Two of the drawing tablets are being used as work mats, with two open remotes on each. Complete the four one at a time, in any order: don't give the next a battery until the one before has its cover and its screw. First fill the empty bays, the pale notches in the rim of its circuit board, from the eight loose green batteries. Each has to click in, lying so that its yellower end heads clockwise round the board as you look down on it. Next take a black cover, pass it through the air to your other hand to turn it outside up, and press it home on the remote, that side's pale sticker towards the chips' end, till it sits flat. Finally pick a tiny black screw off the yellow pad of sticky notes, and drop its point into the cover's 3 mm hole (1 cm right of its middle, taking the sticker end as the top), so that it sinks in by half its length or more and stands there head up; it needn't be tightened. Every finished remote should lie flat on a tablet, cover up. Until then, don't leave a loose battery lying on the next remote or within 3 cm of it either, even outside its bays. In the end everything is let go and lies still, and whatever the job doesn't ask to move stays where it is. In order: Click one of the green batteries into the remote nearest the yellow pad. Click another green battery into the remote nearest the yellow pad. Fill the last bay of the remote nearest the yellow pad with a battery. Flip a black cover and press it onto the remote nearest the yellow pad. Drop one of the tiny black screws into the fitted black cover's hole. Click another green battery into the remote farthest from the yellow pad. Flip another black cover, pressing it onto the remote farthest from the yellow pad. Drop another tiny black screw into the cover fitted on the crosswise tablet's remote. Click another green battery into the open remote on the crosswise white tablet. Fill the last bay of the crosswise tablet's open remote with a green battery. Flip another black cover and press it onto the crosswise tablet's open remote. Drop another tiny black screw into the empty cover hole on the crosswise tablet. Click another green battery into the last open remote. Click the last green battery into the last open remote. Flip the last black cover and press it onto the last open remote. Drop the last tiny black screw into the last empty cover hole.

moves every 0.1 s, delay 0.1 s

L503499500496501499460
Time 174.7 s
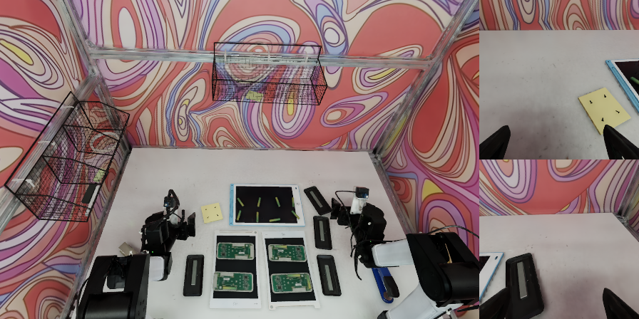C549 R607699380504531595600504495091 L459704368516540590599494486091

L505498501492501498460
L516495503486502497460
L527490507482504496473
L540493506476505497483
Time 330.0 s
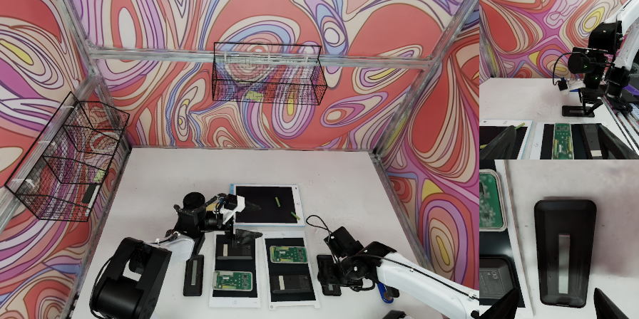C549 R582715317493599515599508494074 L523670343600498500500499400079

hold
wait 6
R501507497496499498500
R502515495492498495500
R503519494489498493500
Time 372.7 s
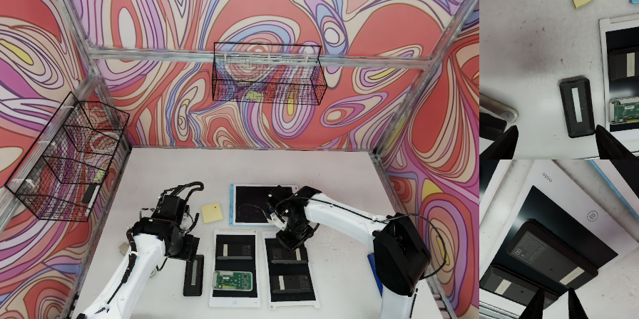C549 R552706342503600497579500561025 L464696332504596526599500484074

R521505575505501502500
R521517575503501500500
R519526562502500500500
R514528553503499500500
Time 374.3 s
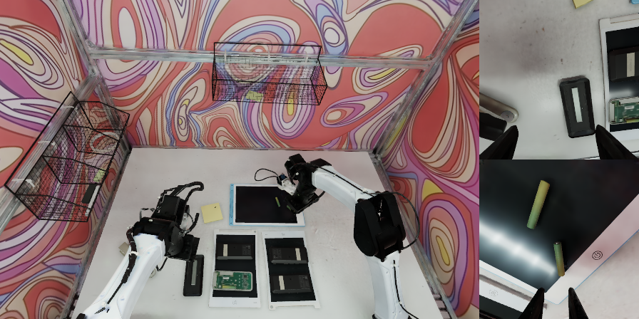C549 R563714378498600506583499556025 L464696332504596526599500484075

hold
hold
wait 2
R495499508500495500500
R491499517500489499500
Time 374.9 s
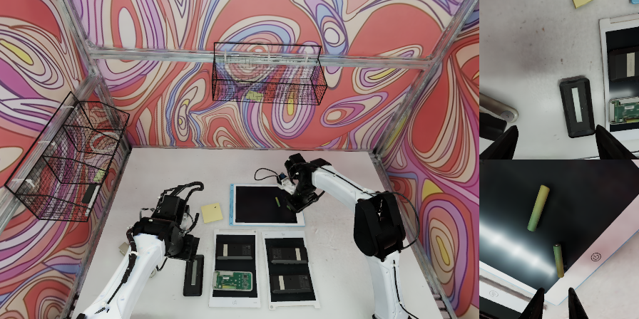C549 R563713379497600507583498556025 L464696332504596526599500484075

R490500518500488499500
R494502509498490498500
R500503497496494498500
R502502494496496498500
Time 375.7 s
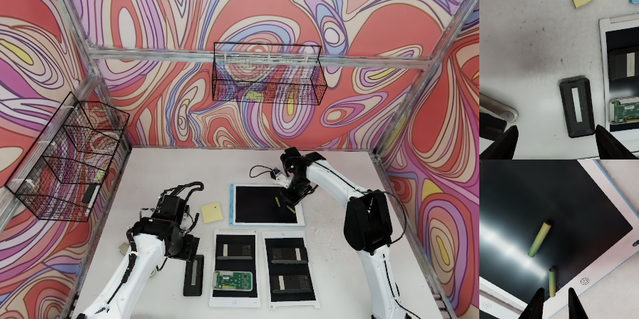C549 R559713386496600509576497565025 L464696332504596526599500484075

R501501495
R501501496
R501501497
R500501498
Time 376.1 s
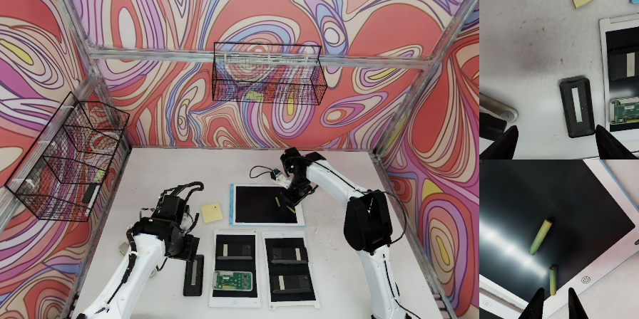C549 R559713385497600508576497565025 L464696332504596526599500484075

R500501498
R500501498
hold
hold
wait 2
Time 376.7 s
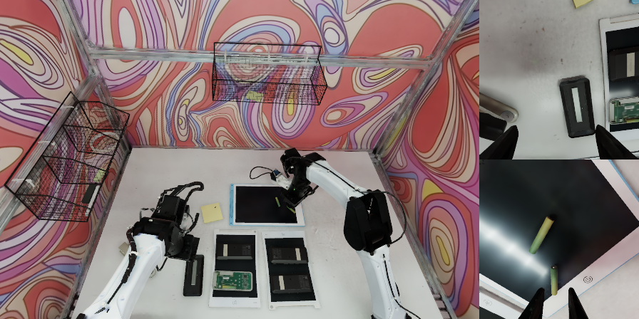C549 R560714385497600506576498566025 L464696332504596526599500484075

hold
R500506498499500499500
R501514496497500498500
R501518495496500498500
R501520495496500498500
R501519496496500498500
R500515498497500498500
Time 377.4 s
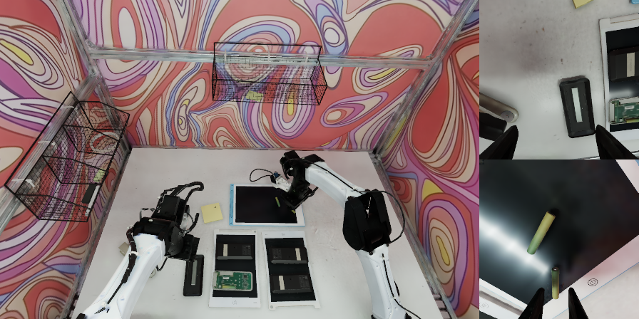C549 R560717383498600503576499566025 L464696332504596526599500484075

R498510500
R498506501
R498503502
R498502502
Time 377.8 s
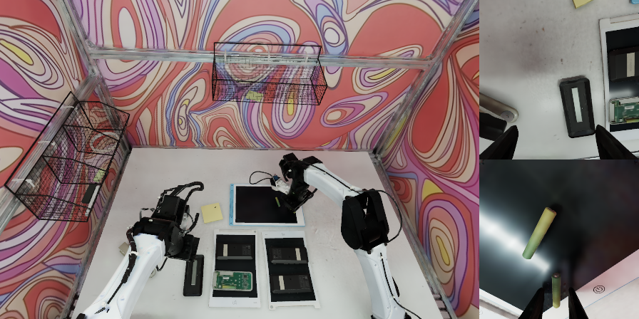C549 R561719382499600501576500566025 L464696332504596526599500484075

R498503502
R498502502
R498500502
R499499501
hold
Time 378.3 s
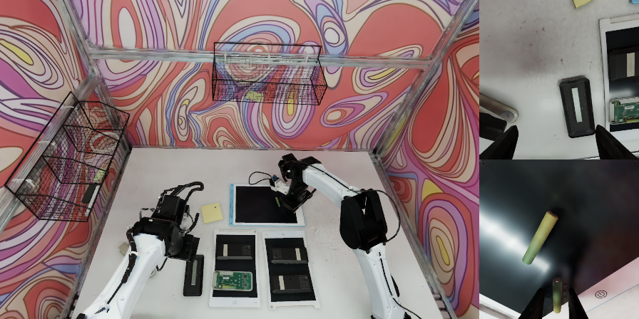C549 R560720383499600501575500566025 L464696332504596526599500484075

hold
hold
R501500500500500500475 L485498500500493500500
R501500500500500500475 L470496500500487500500
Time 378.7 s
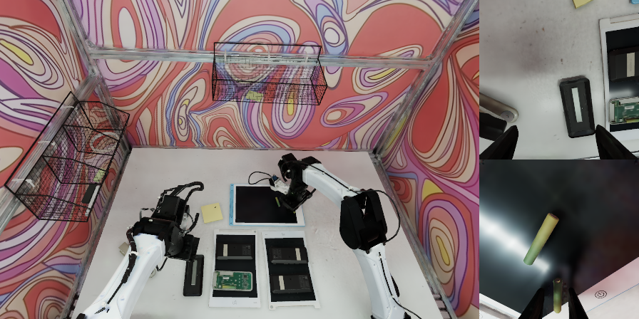C549 R560720383499600501575500566017 L464696332504596526599500484075

R494487493501494500492 L456494499500481500500
R486474486501487500494 L452492498501479499500
R468466468501480501494 L463491499501483500500
R452458453502475502494 L474490500502488500500
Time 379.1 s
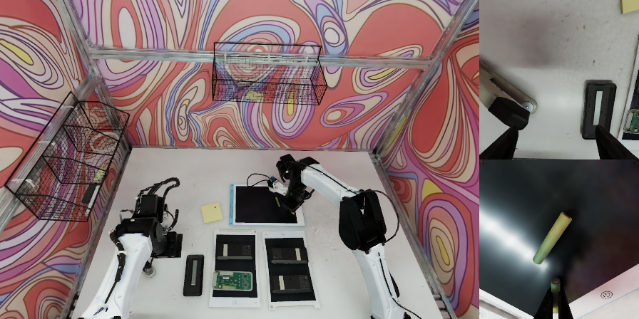C549 R558720381500600500572500570007 L451696332498597525600501507075

R442457443503474503494 L488491502502495500500
R439462439503474503494 L494494501501497500500
R442474440502476503494 L497495501
R445483440501477502494 L498495501
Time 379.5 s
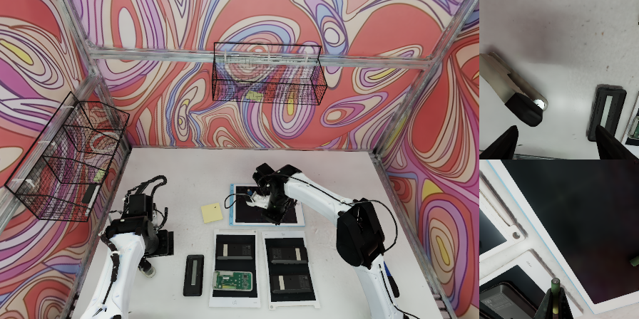C549 R537710363499600501549499587007 L446695332496597525599501513075

R447489441501479502494 L498495501
R445489441501479502494 L498495501
R444492442502480503494 L498496501
R442496444502481503494 L499498500
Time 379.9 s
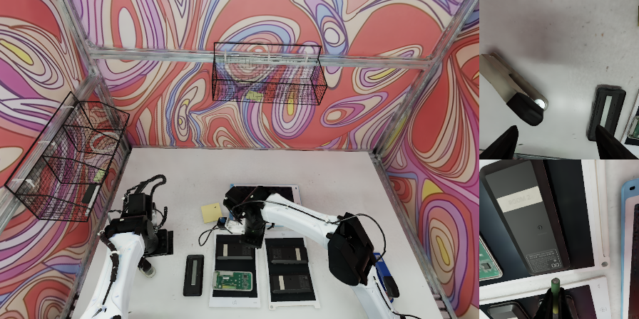C549 R517709342498600501525499597007 L446694332496597526599501514075

R449506454501485503494
R459516461500489501494
R477520476499495499494
R485518488
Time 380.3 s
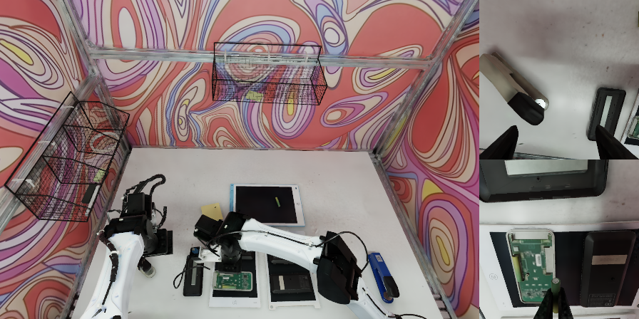C549 R500711324496600502505498600007 L446694332496597526599501514075

R492513499500501501494
R495510503500502501494
R497507505
R498505504
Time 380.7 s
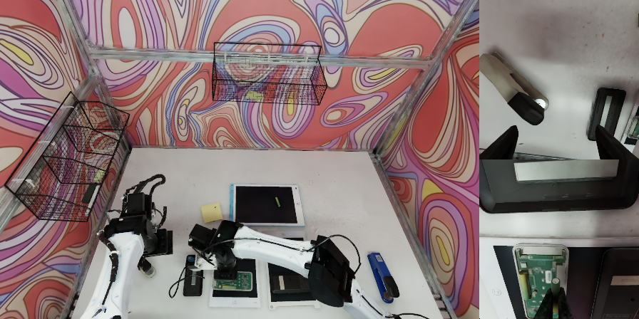C549 R498715322498600501505499600007 L446694332496597526599501514075

R498503504
R498502504
R498501504
R498501504
R498501503
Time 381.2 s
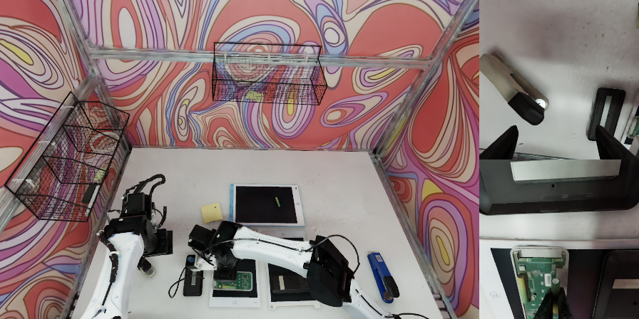C549 R498716322498600501505499600007 L446693332496596526599501514075

R498501502
hold
hold
hold
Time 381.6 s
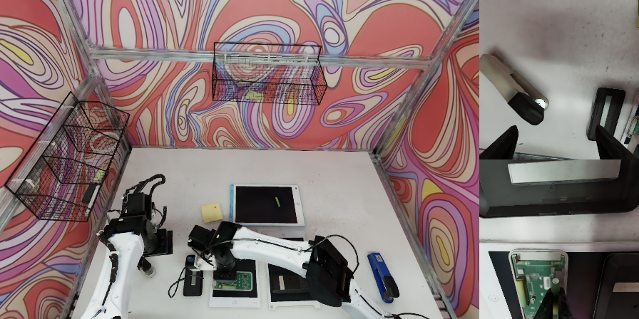C549 R498717322498600501505499600007 L446693332496596526599500514075

hold
hold
hold
hold
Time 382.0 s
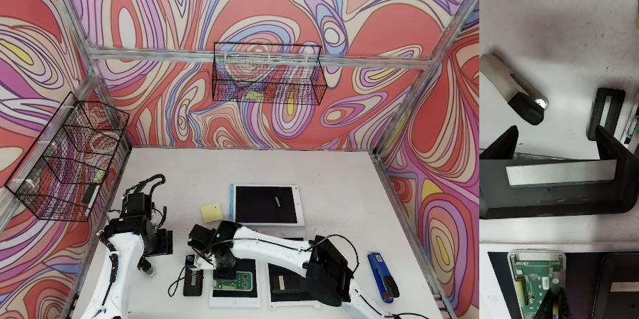C549 R498716323497600502506499600007 L446693332496596526599500514075

hold
R501502501
R501504502
R501503501
R502503500
R502503499
R502504498
